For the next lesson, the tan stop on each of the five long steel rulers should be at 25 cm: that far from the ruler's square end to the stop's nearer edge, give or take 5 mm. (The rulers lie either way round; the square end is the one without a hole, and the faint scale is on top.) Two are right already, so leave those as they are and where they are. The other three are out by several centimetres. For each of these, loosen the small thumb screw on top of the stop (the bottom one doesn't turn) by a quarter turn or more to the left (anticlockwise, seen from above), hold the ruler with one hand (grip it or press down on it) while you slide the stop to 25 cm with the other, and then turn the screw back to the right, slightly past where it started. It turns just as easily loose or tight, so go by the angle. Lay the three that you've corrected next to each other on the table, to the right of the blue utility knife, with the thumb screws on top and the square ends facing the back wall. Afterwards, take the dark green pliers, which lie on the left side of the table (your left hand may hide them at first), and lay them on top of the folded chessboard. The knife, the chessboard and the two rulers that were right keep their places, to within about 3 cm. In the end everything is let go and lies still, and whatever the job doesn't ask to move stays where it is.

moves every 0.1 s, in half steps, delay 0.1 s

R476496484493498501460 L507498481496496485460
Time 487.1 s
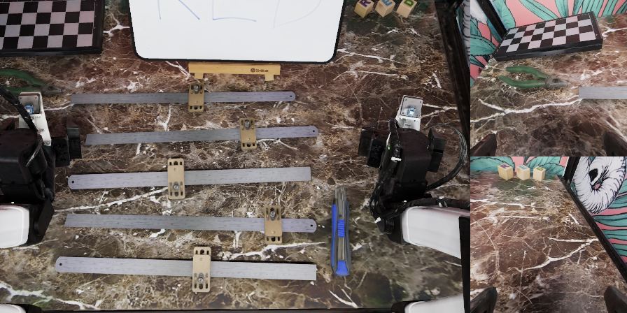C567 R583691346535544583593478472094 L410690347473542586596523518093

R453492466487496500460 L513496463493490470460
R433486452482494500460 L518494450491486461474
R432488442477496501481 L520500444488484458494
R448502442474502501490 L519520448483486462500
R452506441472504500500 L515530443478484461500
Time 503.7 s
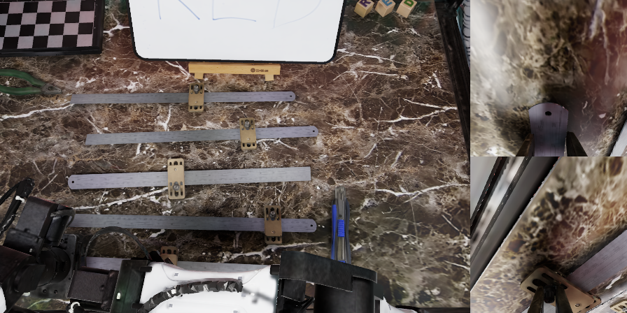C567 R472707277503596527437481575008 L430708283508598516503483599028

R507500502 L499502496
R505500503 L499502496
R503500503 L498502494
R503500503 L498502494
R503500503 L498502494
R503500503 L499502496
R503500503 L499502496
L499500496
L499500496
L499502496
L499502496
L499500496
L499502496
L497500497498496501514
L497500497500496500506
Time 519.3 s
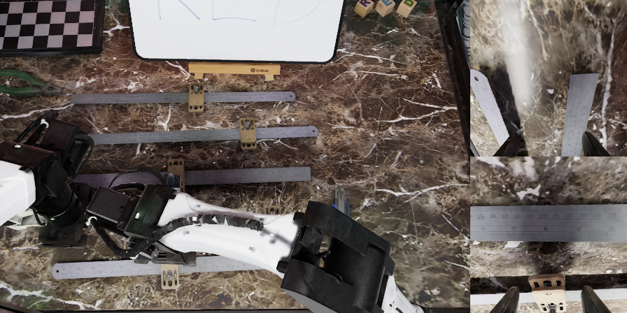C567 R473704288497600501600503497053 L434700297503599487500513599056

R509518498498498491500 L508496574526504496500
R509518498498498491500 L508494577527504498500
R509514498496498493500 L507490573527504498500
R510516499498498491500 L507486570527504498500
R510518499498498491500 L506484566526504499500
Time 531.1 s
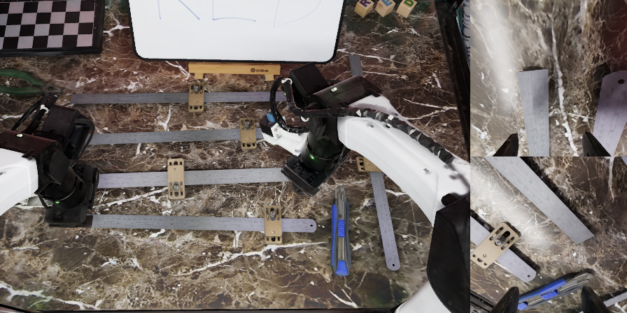C567 R533691317498600492569507572053 L434700307504600498502502600056

R447520469487554498500
R455520475490548498500
R462518483493540498500
R466516487496532498500
R471516490497526500500
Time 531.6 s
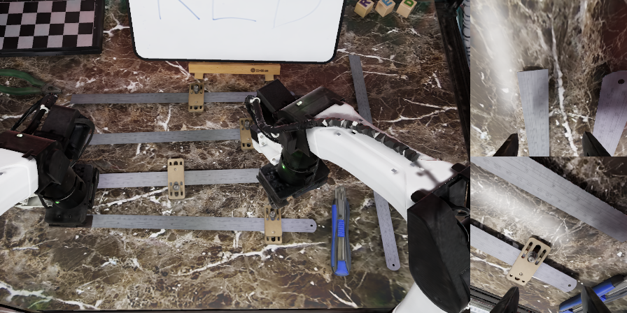C567 R525695311498599484586510550053 L434700307504600497502502600056

R475514492499520498500
R479512494500518500500
R482512494499516498500
R482514494499514498500
R482516491499514498500
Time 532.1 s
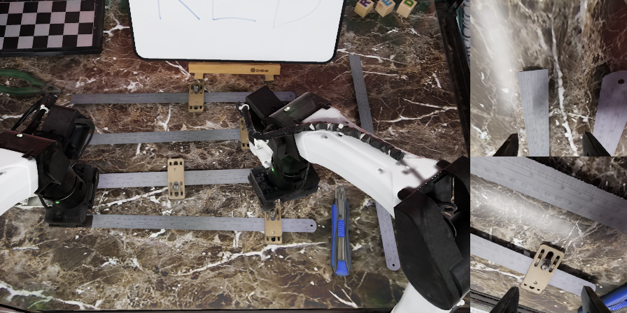C567 R521697309496598482591511540053 L434700307504600497502502600056

R485510494502510499500
R490506498502506499500
R494504500
R497504500
R497504500
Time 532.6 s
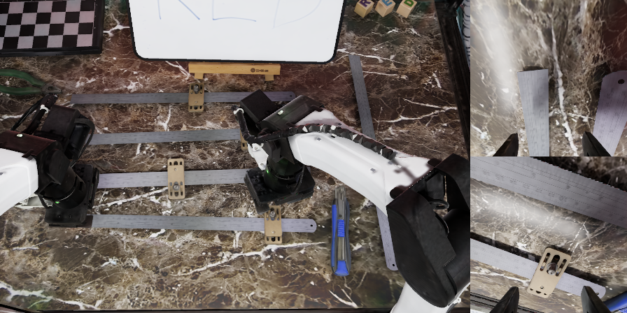C567 R520698309496598481593510536053 L434700307504600497502502600056

R497502500
R497502500
hold
hold
hold
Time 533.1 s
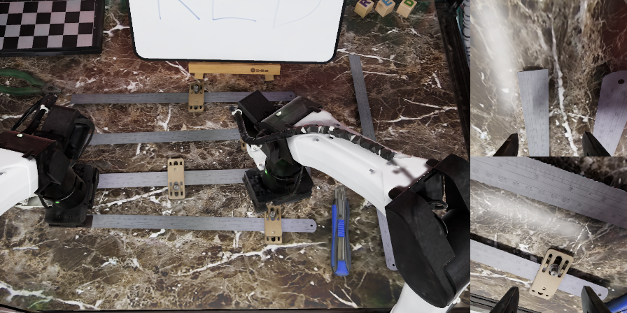C567 R519699308496598482593510535053 L434700307504600497502502600056

hold
hold
hold
R502510496497500497482 L499512496494498502493
R505522490493500495482 L497524490487498503493
R504522492493500495490 L497524490488498502495
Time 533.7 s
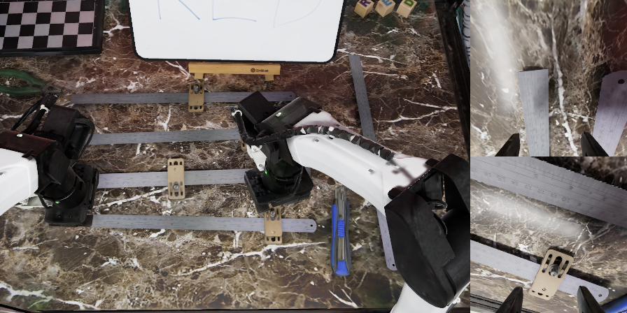C567 R519699308496598481593510535041 L434700307504600497502503600051

R505524490492500494500 L495528488485498504500
R503520495493500495500 L495526488487498503500
R503518495493500495500 L497528487487498503500
R503514495495500497500 L497522490490498503500
R503512497 L498520491491498502500
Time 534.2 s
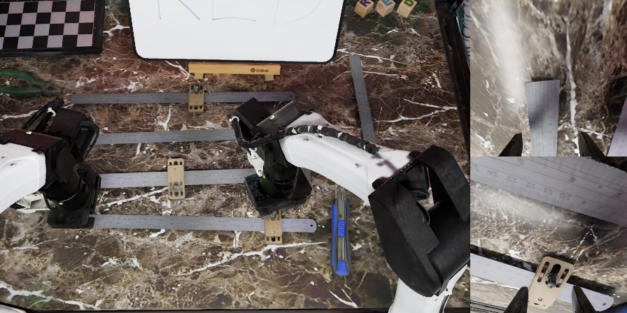C567 R520704306500597477593508535036 L434704305502599490501510599049

R503512497496500495500 L498522491490498503500
R505514496496500495500 L498522491490498503500
R503516495493500495500 L496522493490498503500
R505514496495500497500 L496522493491498502500
R503510497 L498518494494498502500
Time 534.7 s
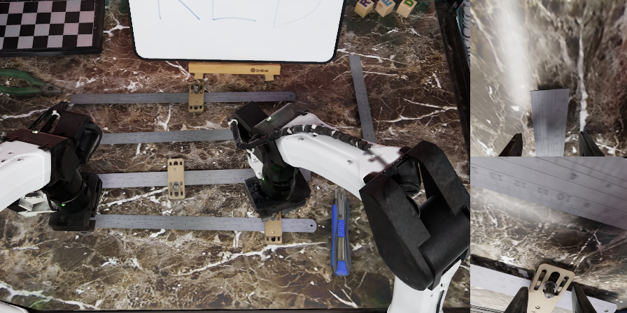C567 R521706306502597474593507535036 L433707303501599485501515599049

R502504499 L497514497
L499510498
L499510498
L499510498
L499510498
L499508498
L499508498
L499508498
L499508498
L499508498
L499508498
L499508498
R502500499499500498464 L499506498498498501460
R502500499499500498464 L500506500498498501460
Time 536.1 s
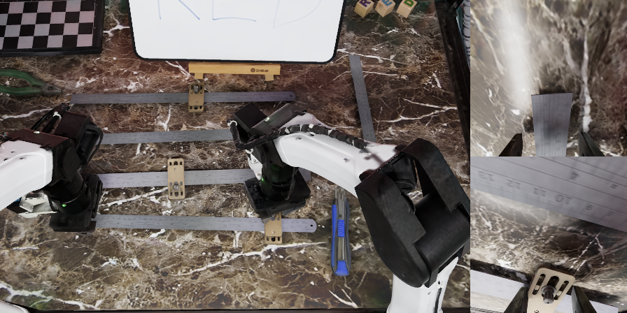C567 R521707306503596473594507535026 L433708303501599484501516599039

R501494502499500498484 L499504496496500501472
R502494499500500500493 L497502497498500501474
R502494499499458511493 L497502497498500501474
R502494499498416523493 L497502497498500501474
R502494499497382531493 L497502497
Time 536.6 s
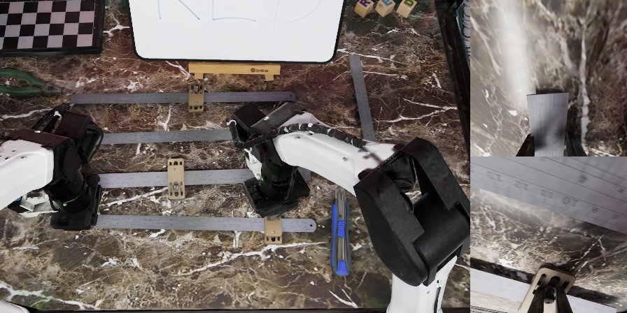C567 R521707306503596473590509542008 L433708303501599484501516599027

R502494499498364535493 L499502496
R503494500498354538493 L497502497
R503494500498348541493
R502494499498346541493 L497502497
R502494499498344541493 L497502497
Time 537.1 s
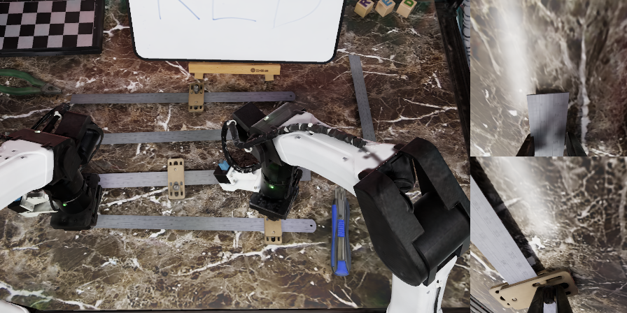C567 R520707306503596474531524592008 L433708303501599484501516599027

R502494499498344541493 L497502497
R502494499498344541493 L497502497
R489490499499386530493
R479484500498428520493
R462484498499462511493
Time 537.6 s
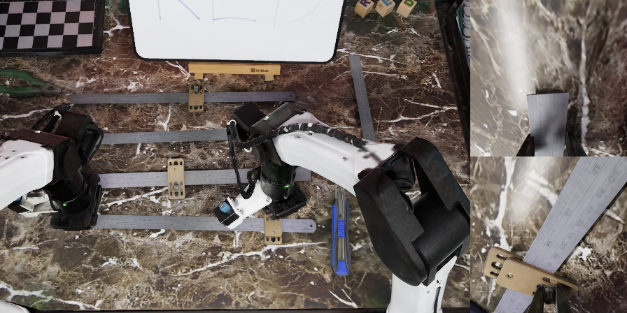C567 R520707306503597474449523583008 L433708303501599484501516599027

R446484496500478506493 L499502496
R435484492498486504493 L499502496
R428484493500492503493 L499502496
R425484492 L499502496
R425484492 L499502496
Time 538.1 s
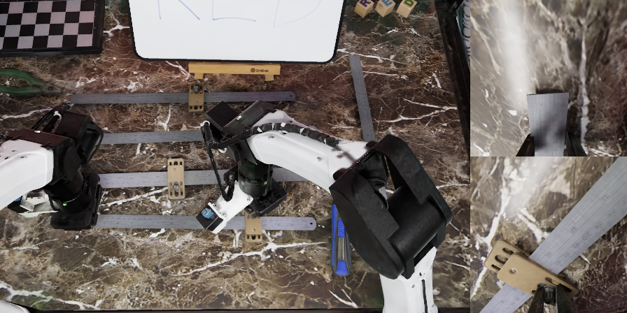C567 R510707307503597475438522575008 L433708303501599484500516599027

R425484492 L499502496
R433486492 L499502496
R448486491 L499502496
R455486491 L499502496
R461488491 L499502496
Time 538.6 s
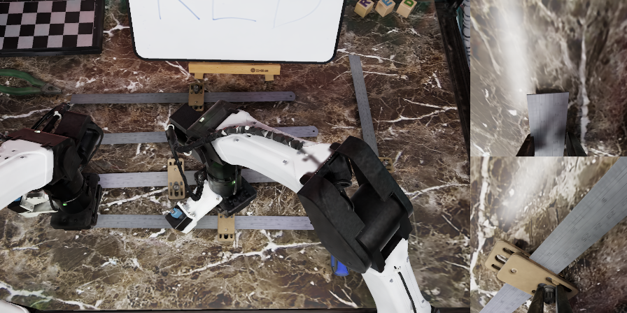C567 R498707307504597475437522575008 L433708303501599484500516599027

R463488490 L499502496
R465488490 L499502496
R474488491 L499502496
R475490489 L499502496
R474490491 L499502496
